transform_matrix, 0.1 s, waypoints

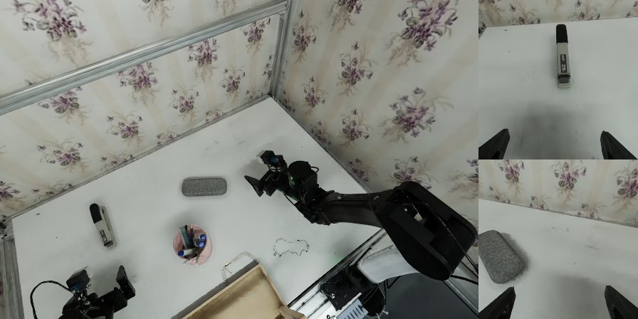R 420 -242 108, 91 23 -34, 26 -96 6, 92. L 378 294 75, 85 -5 -52, -9 -99 -5, 96. Camera 151 1 757, 44 -28 -86, -54 -84 0
right matrix: 0.310 0.265 0.913 0.420 0.140 -0.963 0.232 -0.242 0.940 0.055 -0.336 0.108; gripper: 0.092
left matrix: 0.513 -0.092 0.853 0.378 -0.089 -0.995 -0.053 0.294 0.854 -0.049 -0.519 0.075; gripper: 0.096

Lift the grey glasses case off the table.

right matrix: 0.387 0.525 0.758 0.434 0.303 -0.849 0.433 -0.198 0.871 0.062 -0.488 0.089; gripper: 0.089
